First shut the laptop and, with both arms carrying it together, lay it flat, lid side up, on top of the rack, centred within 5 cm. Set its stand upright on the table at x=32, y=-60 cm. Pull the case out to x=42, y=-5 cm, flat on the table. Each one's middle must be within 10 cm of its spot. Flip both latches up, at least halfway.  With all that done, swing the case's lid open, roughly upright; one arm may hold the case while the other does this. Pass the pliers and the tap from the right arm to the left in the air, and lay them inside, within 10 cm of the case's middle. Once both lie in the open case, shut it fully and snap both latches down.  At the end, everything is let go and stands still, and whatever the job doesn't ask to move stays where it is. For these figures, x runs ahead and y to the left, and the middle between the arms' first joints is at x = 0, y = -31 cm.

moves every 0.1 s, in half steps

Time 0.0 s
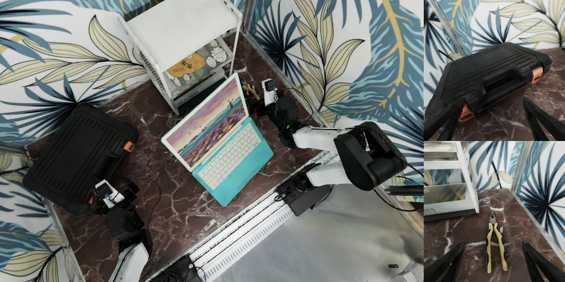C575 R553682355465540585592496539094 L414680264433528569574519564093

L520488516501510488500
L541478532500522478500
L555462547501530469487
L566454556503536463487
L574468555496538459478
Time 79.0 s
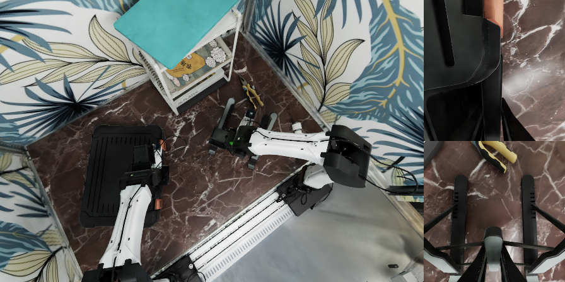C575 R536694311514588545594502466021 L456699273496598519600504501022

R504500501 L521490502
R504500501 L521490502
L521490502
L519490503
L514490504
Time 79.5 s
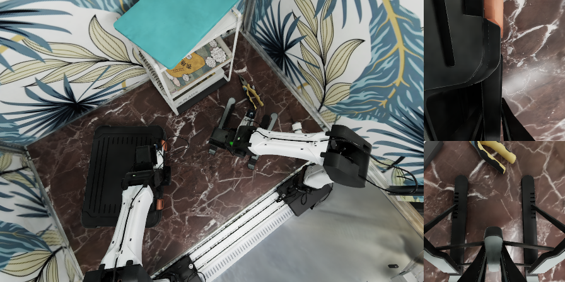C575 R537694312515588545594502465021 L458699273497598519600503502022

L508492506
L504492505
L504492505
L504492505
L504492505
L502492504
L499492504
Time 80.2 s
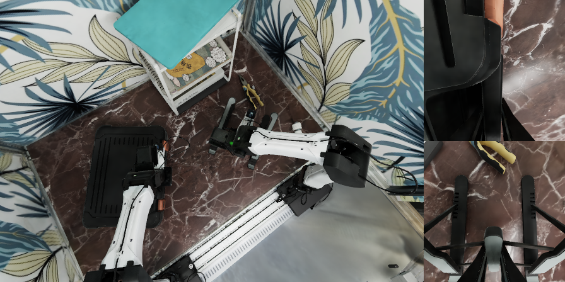C575 R537694312515588545594502465021 L459699272499598519600501501022

L498492506
L496492507
L496494507
R501500498501500498530 L496492507503500502521
R501500498501500498530 L496494507503500502521
R498500496500500500517 L492498504502500504513
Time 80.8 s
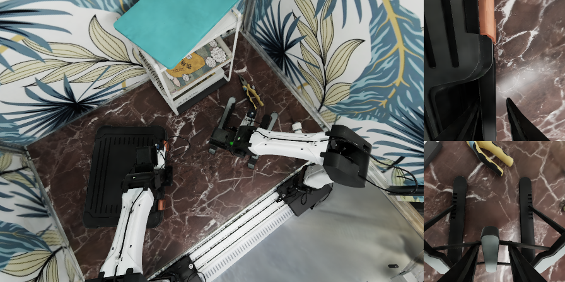C575 R538693312517587546594501465050 L461696273501597523600499500041

R493502496 L486516500496498507500
R495502497 L484522499494498506500
R494502498 L485522497494498506500
R485460476499498502500 L487490491494498506500
R475416454500494500500 L493456486496500507500
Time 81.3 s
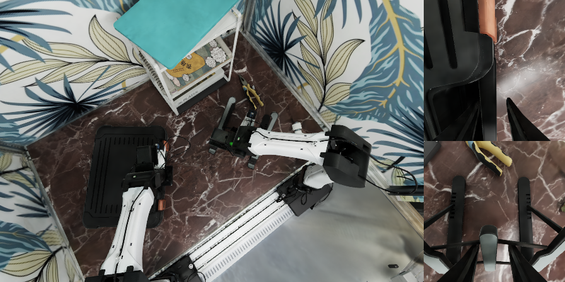C575 R538692310518587546594499466050 L460696273500598521600500500042

R464380442508480498507 L500424478499500509500
R461360443516470498507 L506406470501500513500
R479382459519462496508 L512400460502500516507
R487408477520458492500 L519402457501500520507
R488438492521454490505 L521418447499500526509
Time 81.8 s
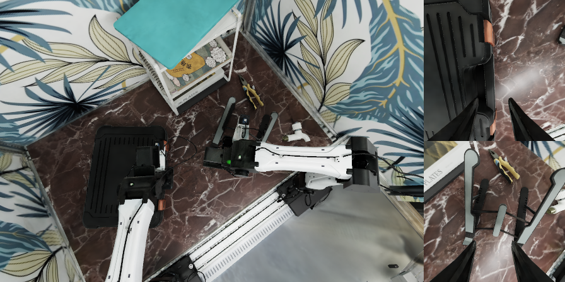C575 R530674301509583556599498487061 L463680270493597524600508498049

R478450500523450491500 L521428440498498532506
R471458504523448494500 L518440437498496535508
R465464505524446497500 L512448438500496536505
R462468506527446496500 L506460444500494539506
R458468505528446497500 L503470445500494539500
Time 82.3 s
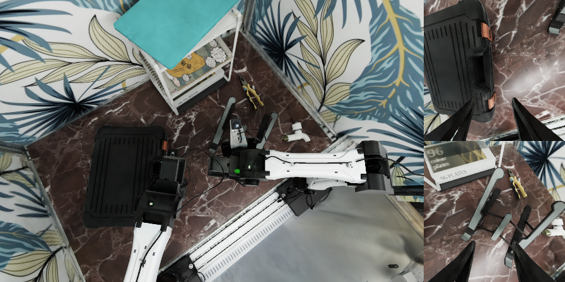C575 R528670302497575567598488518063 L470669262476593527596527494060

R457466507530448498506 L501484448500492539506
R454466508532448500506 L498492448502492540500
R461466505524462504505 L490494462502492530506
R466468504517476507500 L482494473503492521500
R470470502509488511500 L478492483503492514500
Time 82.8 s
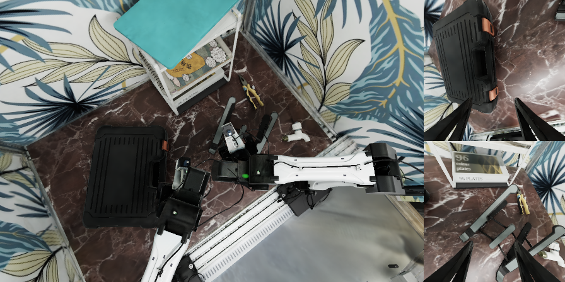C575 R524668303486566574590477538070 L473668257461588528591542494068

R477474499504494512500 L480494484502492511500
R482478498502496511500 L482496483500494507500
R482478498501496513500 L484496484500494507500
R484480499501498513500 L487498487499496504500
R488482499501498510500 L494498491
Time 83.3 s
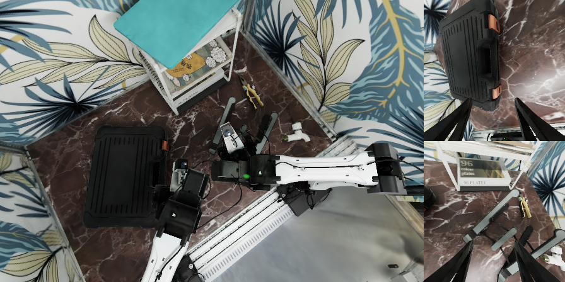C575 R522666303482565574589480540070 L471668256458586527589545497068

R493490500501500506500 L496500495
R496496499
R497498498
hold
hold
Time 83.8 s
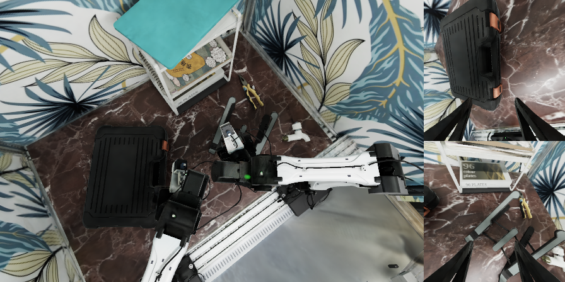C575 R522665303480564574590481540070 L470667255457586527589545497068

hold
hold
hold
hold
hold
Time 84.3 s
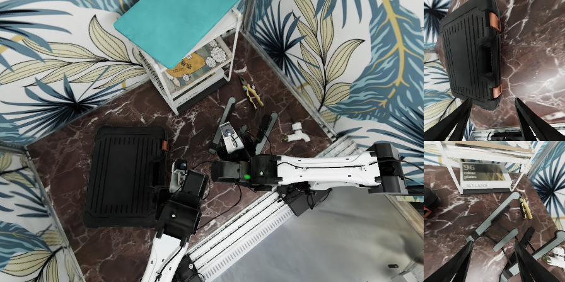C575 R521665303480564574590481540070 L470667255457586527589545497068

hold
R496502499508486496500
R491500499516474491500
R488500497523462487500
R486496496526456486500
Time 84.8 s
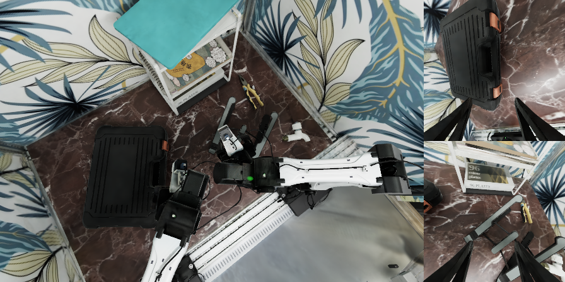C575 R521666302475560576584475548070 L470667255457586527589545497068

R479490496529454488500
R473488497529452488500
R472488495532452488500 L506504494501502510500
R470486494532452488500 L513508487503502521500
R468484493533450491506 L515512481503502531500
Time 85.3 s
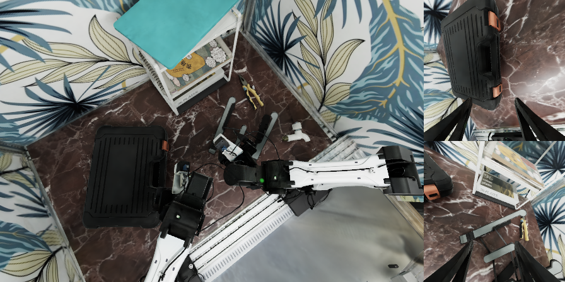C575 R518665302460550577566457562071 L472668254454584528587549496068

R465482491532448492506 L513512480504500537500
R463484490530448491505 L506512480507498541505
R459484489529446493500 L502514479505496542505
R457484493529446493500 L500516478505496542507
R458486494529446493500 L496516481507496543505
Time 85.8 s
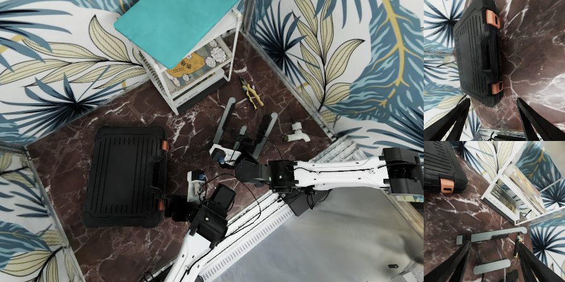C575 R514665301444542572542440568077 L476672250439572532575566495075

R458484491529444496505 L493518481507496543507
R457484488531442497505 L492518480508498546500
R456482487531440497500 L491520482509498544507
R453480483532440500500 L489522481509500544505
R450482481534440499500 L478530483509500544508
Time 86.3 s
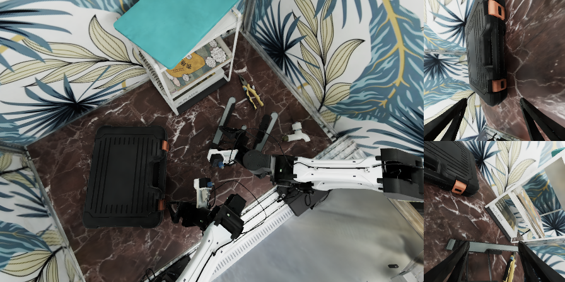C575 R508664302429536561519427565082 L476679245424555533558582497086

R450488478536440497500 L471538485509502544506
R446494476537440496505 L462548489509504540506
R445490475537440496505 L460552495510506536500
R441492473537440496500 L458558501510508524500
R437488475537442498500 L456564509511506519500
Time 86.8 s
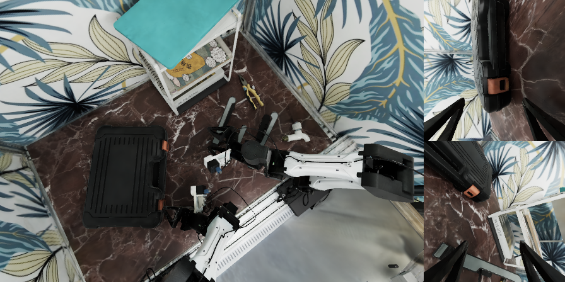C575 R500668302418535545493416554086 L468690241414538535539592497092

R448476477530454506500 L468544512509506511500
R442474478532454507500 L486526514507506507500
R437478479533452505500 L502506516506506506500
R427492483535446505505 L502500511503506507500
R425502483537444503505 L500498507500504507500
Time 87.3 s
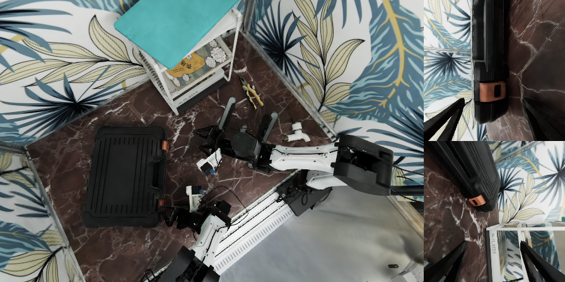C575 R489671301411534530478410537090 L465694242414535537538592502092

R425512479538442504506 L499500504497504508500
R425514479537442506500 L501500503496504507500
R425522479536444507500 L499500502497502505500
R431528480532450510500
R438528480529456510500
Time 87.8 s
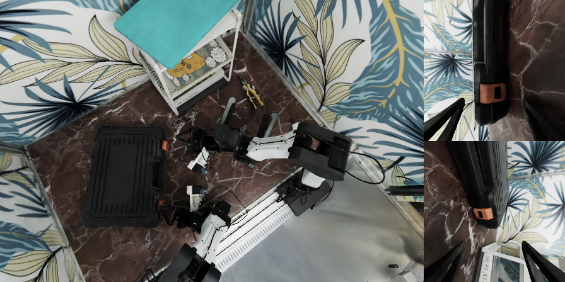C575 R475681300407535512467407514094 L464694243413533538535593501092

R450524481521466512500
R461514483515474513500
R468508486511480512500
R475504488509482511500
R479504488508484510500
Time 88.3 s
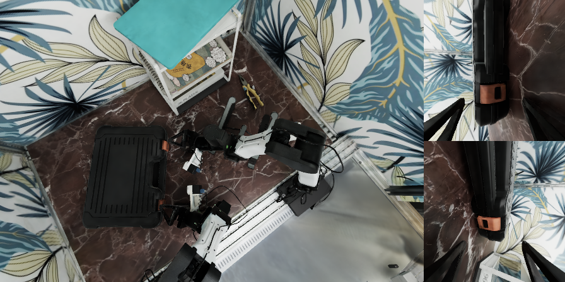C575 R468687300406534507466406505094 L464694243413533538535593501092

R482502488506486509500
R485504487506486509500
R486504486503486509500
R487504484503486509500
R488504482504486508500
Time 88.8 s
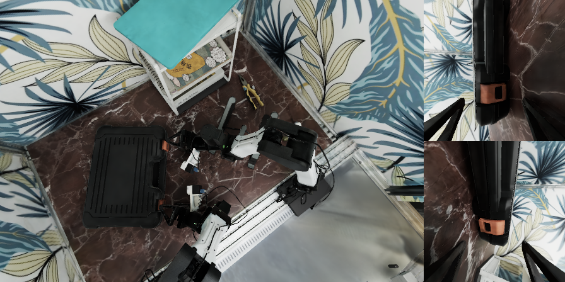C575 R466690301406534506467406504094 L464694243413532538535594500092

R491498482504486508500
R492494483503486509500
R495492482503486509500
R496494481502488508500
R498494482503488507500
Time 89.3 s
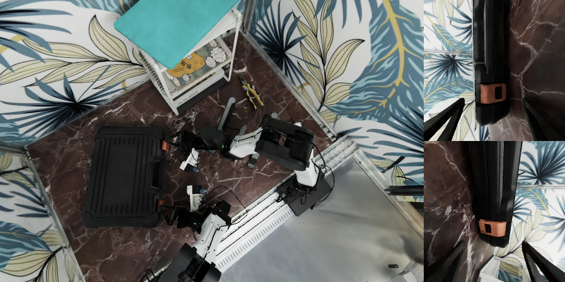C575 R465690301406533506467405503094 L464694243413532538535594500092

R498494482503488507500
R498496484501488506500
R499498487501492503500
R501500491
hold
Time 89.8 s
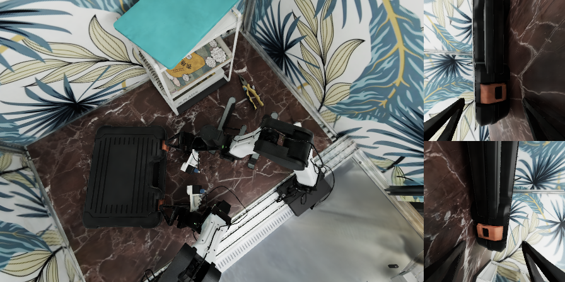C575 R465690298405530501470405501094 L464694243413532538535594500092

hold
hold
hold
hold
hold
R502502501
R502504501
R503502502
R502502501
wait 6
